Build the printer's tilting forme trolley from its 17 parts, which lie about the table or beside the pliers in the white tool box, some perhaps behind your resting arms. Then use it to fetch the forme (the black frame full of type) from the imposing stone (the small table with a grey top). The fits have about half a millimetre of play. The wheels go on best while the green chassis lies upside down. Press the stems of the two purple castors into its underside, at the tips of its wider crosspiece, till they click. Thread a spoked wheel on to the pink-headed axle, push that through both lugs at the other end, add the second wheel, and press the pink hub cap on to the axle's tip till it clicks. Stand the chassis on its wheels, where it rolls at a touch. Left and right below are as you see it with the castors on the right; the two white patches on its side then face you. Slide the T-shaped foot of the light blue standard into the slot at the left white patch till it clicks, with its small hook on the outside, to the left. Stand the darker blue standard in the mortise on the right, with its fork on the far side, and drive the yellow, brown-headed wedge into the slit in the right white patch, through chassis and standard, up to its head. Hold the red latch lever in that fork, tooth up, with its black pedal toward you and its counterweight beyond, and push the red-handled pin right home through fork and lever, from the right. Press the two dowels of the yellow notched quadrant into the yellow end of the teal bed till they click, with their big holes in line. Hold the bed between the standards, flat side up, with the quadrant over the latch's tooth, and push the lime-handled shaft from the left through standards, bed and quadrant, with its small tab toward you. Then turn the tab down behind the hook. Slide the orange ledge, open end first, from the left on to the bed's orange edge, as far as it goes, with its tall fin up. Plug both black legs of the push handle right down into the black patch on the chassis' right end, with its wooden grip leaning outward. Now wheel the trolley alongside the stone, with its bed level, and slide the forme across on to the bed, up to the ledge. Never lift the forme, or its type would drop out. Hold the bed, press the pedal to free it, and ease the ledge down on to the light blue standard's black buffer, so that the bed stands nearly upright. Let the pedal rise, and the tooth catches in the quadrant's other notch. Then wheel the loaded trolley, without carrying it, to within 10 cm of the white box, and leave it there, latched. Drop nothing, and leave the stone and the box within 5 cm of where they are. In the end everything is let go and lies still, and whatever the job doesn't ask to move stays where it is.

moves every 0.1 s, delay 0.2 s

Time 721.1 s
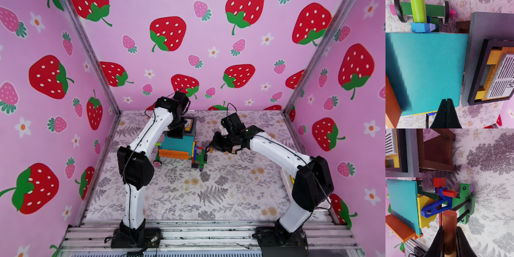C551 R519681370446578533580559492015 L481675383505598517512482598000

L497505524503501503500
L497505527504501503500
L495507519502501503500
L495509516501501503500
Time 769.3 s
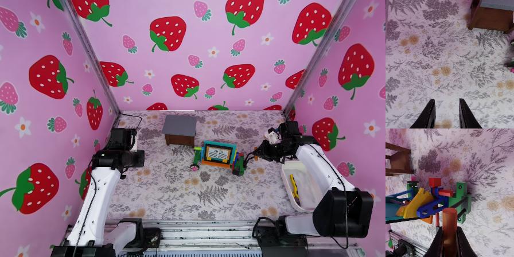C551 R571682359452580537582556485015 L438671345496587550600504501029

R534501486
R534500487499499499490
R533500487
R533500488
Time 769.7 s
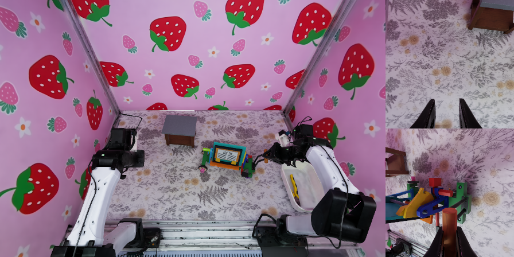C551 R582682356453580538581556483015 L438671345496587550600504501029

R531500490499498499490
R523500493499497499490
R519500494499497499490
R517500495499497499490
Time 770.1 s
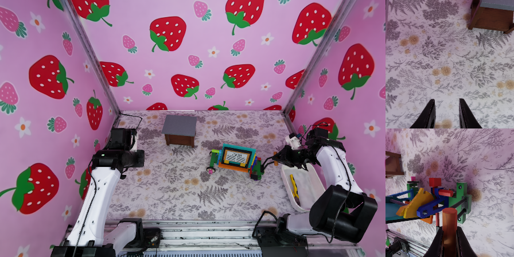C551 R593682353454580539581556482015 L438671345496587550600504501029

R517500495499497499490
R514500497499497499490
R512500497499497499490
R511500497499497499490
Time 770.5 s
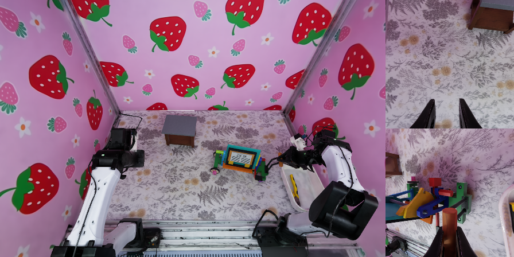C551 R597682352454580539581556482015 L438671345496587550600504501029

R512500497
R511500497
R511500497
R511499497
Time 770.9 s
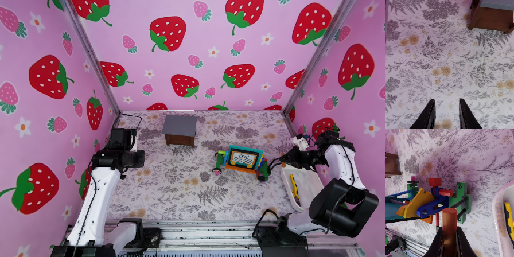C551 R599682351453580539581556483015 L438671345496587550600504501029

R509499497
R507500498
R504500498
R504500498
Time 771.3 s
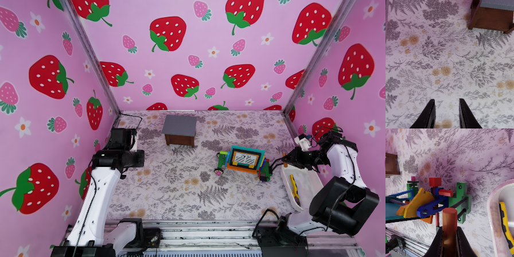C551 R601682351453580538581556483015 L438671345496587550600504501029

R504500498
R504500498
R503500498
R502500498
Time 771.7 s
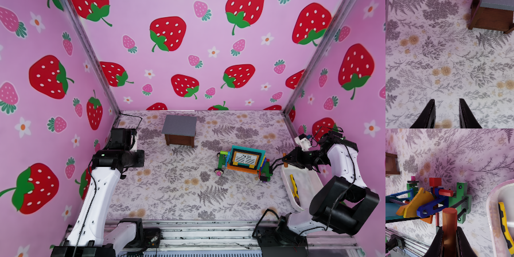C551 R602682351453580538581556483015 L438671345496587550600504501029

R500500498
R499500498
R499500498
R499500498
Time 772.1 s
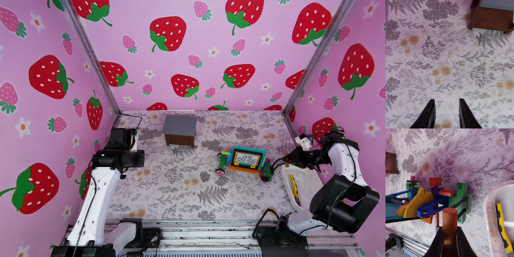C551 R603682351454580538582555484015 L438671345496587550600504501029

R498500498
R498500498
R498500498
R499500498
R499500498
R499500498
R498500498
R498500498
R499500498
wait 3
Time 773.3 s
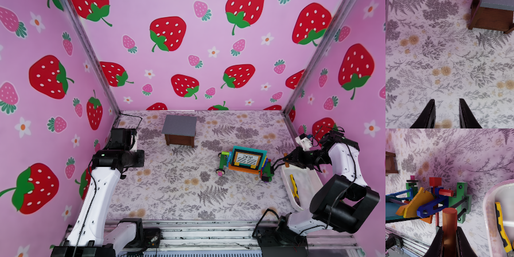C551 R603682351454580537582555484015 L438671345496587550600504501029

hold
hold
hold
hold
